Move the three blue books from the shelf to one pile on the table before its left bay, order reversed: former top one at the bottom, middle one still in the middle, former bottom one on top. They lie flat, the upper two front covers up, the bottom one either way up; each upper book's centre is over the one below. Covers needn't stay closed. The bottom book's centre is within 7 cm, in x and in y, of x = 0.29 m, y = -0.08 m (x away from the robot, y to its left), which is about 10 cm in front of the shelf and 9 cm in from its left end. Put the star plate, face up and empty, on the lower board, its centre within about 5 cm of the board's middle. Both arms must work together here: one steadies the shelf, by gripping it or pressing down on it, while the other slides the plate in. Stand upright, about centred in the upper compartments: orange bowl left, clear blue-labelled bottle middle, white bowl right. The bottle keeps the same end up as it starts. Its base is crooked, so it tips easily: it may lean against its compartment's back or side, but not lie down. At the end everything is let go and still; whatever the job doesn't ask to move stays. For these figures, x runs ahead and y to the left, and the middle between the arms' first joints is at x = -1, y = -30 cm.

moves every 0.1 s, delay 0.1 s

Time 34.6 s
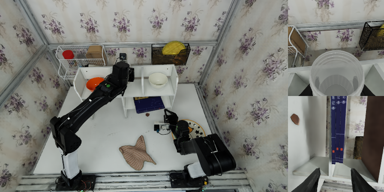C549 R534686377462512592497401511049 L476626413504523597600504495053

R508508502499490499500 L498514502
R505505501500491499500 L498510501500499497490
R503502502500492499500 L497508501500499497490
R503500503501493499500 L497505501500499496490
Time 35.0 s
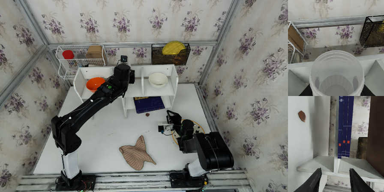C549 R538689378457514589496401514047 L477630414504525597600504495053

R504500504501494499500 L497505500500500496490
R505502504500494499500 L497506500500500497490
R504502504500495500500 L497506500500500497490
R502501503500496500500 L496503499500499497490
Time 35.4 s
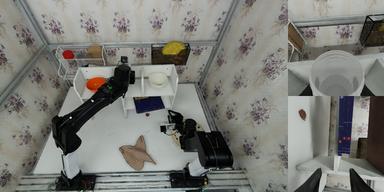C549 R540689378454514588496401513047 L477631414504525597600504495053

R499502502500496500500 L496500499501499497490
R499501502500497499500 L496500499501499497490
R500500503 L496501499500500497490
R501500503 L496500498500500497520
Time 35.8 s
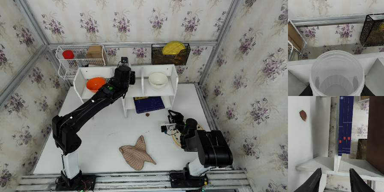C549 R540689378452513587496401513047 L477632414504525597600504495053

R501501503 L496497498500500498520
R501503501 L498496498500500498514
R500504500 L499495498
R500504500 L499496498
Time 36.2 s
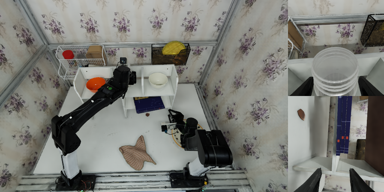C549 R540689379451513586495401512047 L476633414504525597600501495071

R500503500 L499498499
R500502500 L500499499
hold
hold
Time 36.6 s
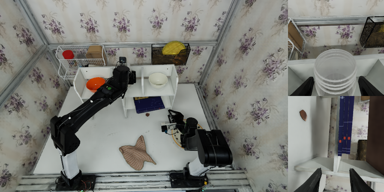C549 R540689379451514586495401513047 L476631414505524597600500495071

hold
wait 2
R499500506 L500501485
R498500511 L499499470
R497500516501500500500 L498498457
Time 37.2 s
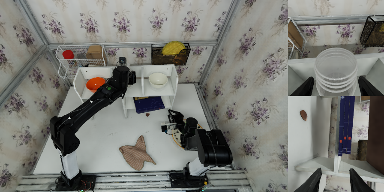C549 R540690379451514586495401513047 L476632414504525597600501495071

R498499512 L500494465
R497499512 L499495466503499500500
R495496513503499500500 L497501466502498502500
R494495517503499500500 L496507460501498503500
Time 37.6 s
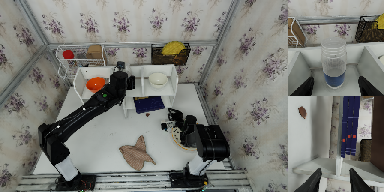C549 R540691384451516586495401515047 L475630400507525597600501493071

R495494513503499500500 L499501470502499502500
R494495513503499500500 L497502470504501506500
R493497515503499500500 L494509468506503511500
R493498516 L494513471505504513500
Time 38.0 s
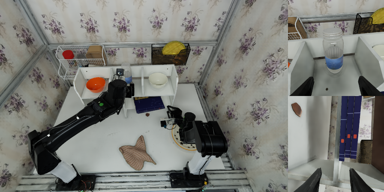C549 R539691388450515585495401514047 L475631388508524597599504491071

R495496510503499500500 L497512472507507516500
R497494504503500500500 L499508477509509518500
R497494501 L497514476509510521500
R498494501 L499515477510512523500
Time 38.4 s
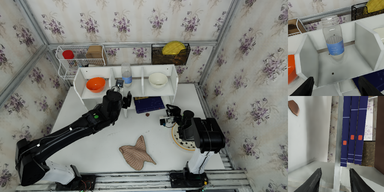C549 R539692391449515585494401514047 L472637378512522597597520484071

R497495501 L502515479511513524500
R497495501 L503515481511513524500
R489495499502498500500 L505516484512513524500
R483496497502495500500 L506518486512513524500
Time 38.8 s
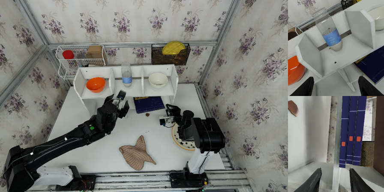C549 R538691391449514585494401513047 L470643372517519597589540477071

R477498495501494501500 L506520490513512524500
R476498494501493501500 L507521492513512524500
R475499493500493501500 L508521495514512523494
R475500492500493500500 L508521498515511523494
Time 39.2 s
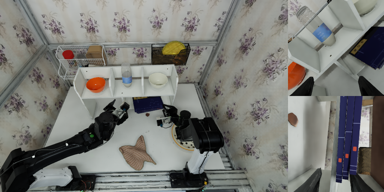C549 R531690390444513582493401511047 L469653368524516596570565471071

R475501491499492500500 L508521501516511522493
R475501491499492500500 L508523505517510522500
R483501494499495501500 L508527507517509523494
R490501496499497501500 L508527506517510523500
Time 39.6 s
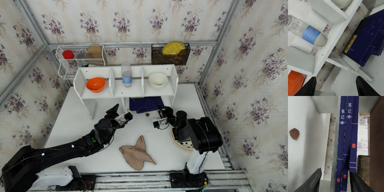C549 R524690388438513578492401510047 L470663368531512594550582473063

R496501498 L508523505518510522495
R498501499 L507521504518510521500
R512501504499503501500 L507520503518510520494
R524501508499506501500 L507518503517509519500
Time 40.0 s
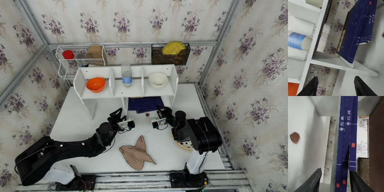C549 R522690387437513577492401510047 L471673370535510593530593479058

R529501510499508501500 L506512502515508515500
R531501510499508501500 L506507500513507512500
R526501507499507501500 L504506499512506510500
R523501506499506501500 L503508499510505509500
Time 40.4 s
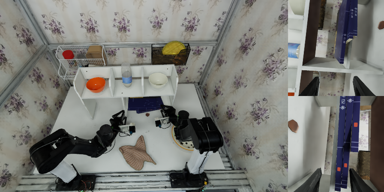C549 R530690390443512581493401510047 L472680371541506591511599489054

R519501505499505501500 L502511499508505509500
R517501504499504501500 L501509499506504507500
R514501503499503501500 L501507499505503506500
R513501503499503501500 L501508498504503506500
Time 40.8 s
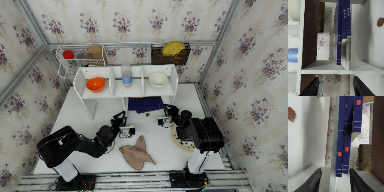C549 R535690391448512584494401511047 L472682372544503590503600495054

R509504502 L501509498503502505500
R506507501497501501500 L500509498502502504500
R504509500497501501500 L500508498501501502500
R504506500 L500507498
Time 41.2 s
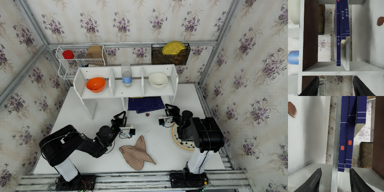C549 R537691392449513585494401512047 L473682372545502589500600498054

R504505500 L499508498
R504503500 L499509498
R504503500 L499508498
R504503500 L500503499
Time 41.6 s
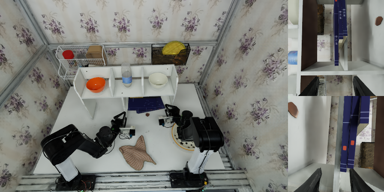C549 R537692392449514585494401512047 L473684372545502589499600498054

R504503500
R503502499
hold
hold
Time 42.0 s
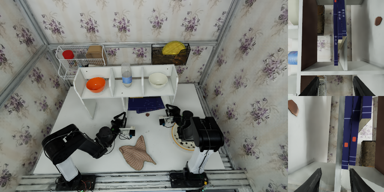C549 R538692392450514585495401513047 L473684371546502589499600499054

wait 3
L506500512500501501500
L511500522500502501500
L512498523
L514497521
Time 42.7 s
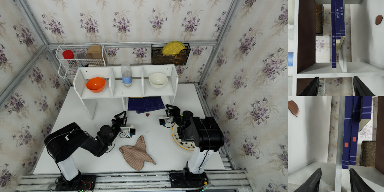C549 R538693392450514585495401514047 L474684375546502589499600499054

L514499517
L514501517
L510500513
L508500511
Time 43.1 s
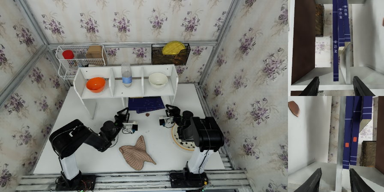C549 R538693392450514585495401514047 L477684380547501588499600499054

L507500510
L507501512
L507500512
L508500511
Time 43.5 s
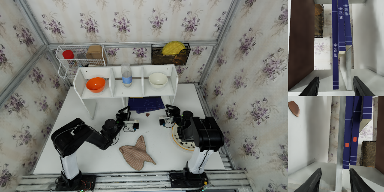C549 R538693392450514585495401514047 L478684383547501588499600499054

L508499511
L507499509
L505500506
L503500504
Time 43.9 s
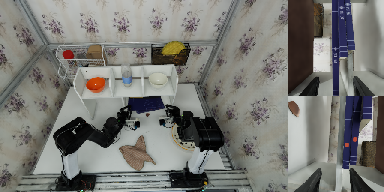C549 R538693392450514585495401514047 L480684385547501588499600499054

L503500503499501500460
L503500503499501500460
L503500503499500500465
L502499503499500500485
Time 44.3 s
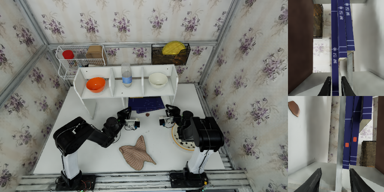C549 R538693392450514585495401514047 L480684386548501588499600499012

L502502502499500501492
L501503501499500501492
L500503500499500501492
L500503500
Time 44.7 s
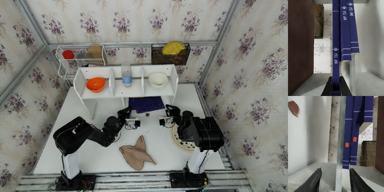C549 R538693392450514585495401514047 L481683386548501588499600499008

L500503500
L500503500
L500503500
L500503500
L500503500
L500503500
L500503500
L500503500
L500502500
L500502499
L500502499
L500502499
L500490499
L500477499
L499465499
L499456499
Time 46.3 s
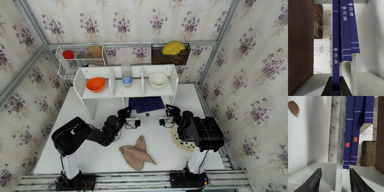C549 R538693392450514585495401514047 L481682386548504588497600497008

L501461484503504498492
L503467470505508496492
L504470463506510494492
L506471455507513493492
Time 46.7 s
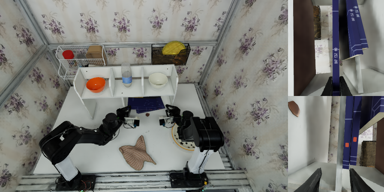C549 R538693392450514585495401514047 L480679383549510586493599492008

L508471452507515493492
L508471454507514493492
L507471453507515492492
L506471452507515492492
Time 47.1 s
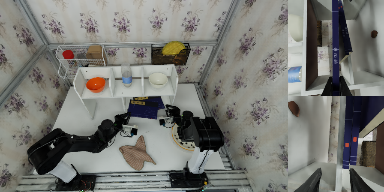C549 R538693392450514585495401514047 L481679370559512580492599492008

L505471455507514492492
L492472461504513493492
L478471469502512493492
L471472474500510494492
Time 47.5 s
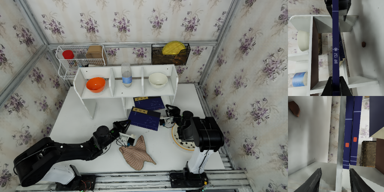C549 R538693391450514585495401514047 L480679357569514571490599490008

L466477484498509495492
L466482489496508496492
L462488492494508498492
L477489490496508497492
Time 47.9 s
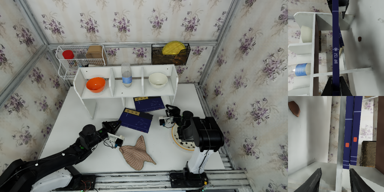C549 R538693391450514585495401514047 L466676354571518568490598484008

L479492489497509498492
L478492490498509498492
L469489494499507498492
L468489496502504498492
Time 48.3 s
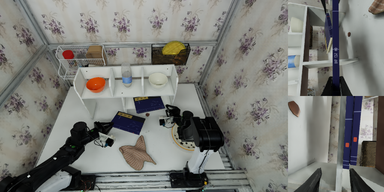C549 R538693391450514585495401514047 L454680354571528564488595471008

L472491496503504499492
L477491497505504499492
L477495499506502499492
L477499502507500499492
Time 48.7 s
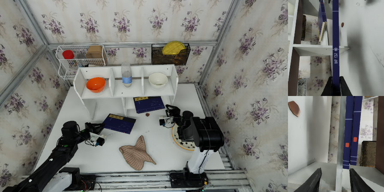C549 R538693391450514585495401514047 L441685354568534565489592463008

L481501502507499500492
L480507503507498500492
L478507505509496501492
L479504507510496501492
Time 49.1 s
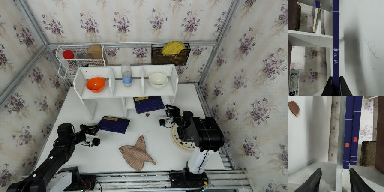C549 R538693391450514585495401514047 L432692355563538568492590457008

L478503509511495502492
L476501512512495502492
L477499512512496502492
L483502511513498503492
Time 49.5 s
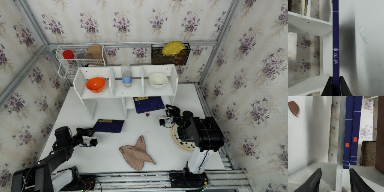C549 R538693391450514585495401514047 L423701356555541573497588452008

L490503510515500503492
L496497508515502503492
L499489507514502503492
L500486504511501503492
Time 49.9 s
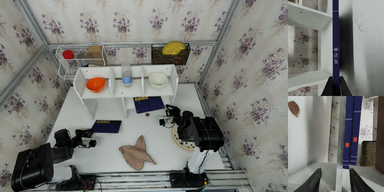C549 R538693391450514585495401514047 L419707358553540575498589455008

L499493502506501503514
L498500501502501503507
L497506499498501503511
L496508499496501503500
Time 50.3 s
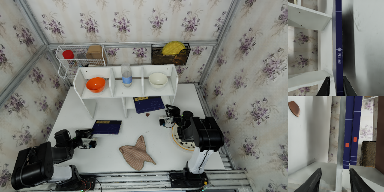C549 R538693391450514585495401514047 L419709357553540575497589454018

L495505501497501504500
L495500503500500504500
L495500502500500504506
L495500502500500504506
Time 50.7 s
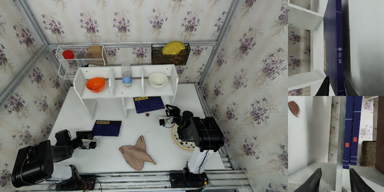C549 R538693391450514585495401514047 L419713355553547571496585447021

L495500503500500504500
L495500504500500503500
L494501504500500503500
L495499504501500503500
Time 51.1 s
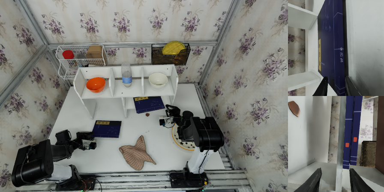C549 R538693391450514585495401514047 L418715354553551568495582442025

L495495506503500503500
L496493506504500503500
L496493506505500503500
L496493506505500503500
